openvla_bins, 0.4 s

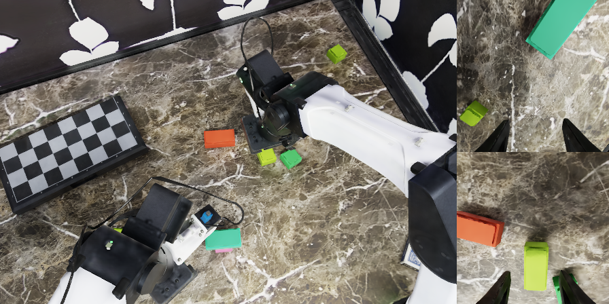R 70 -32 778, -12 16 98, 94 -29 16, 50. L -99 188 650, 8 29 95, 66 70 -27, 56. Camera 763, 0 -39 -92

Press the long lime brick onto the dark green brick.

129 128 128 127 129 128 135 94 144 126 132 162 220 150
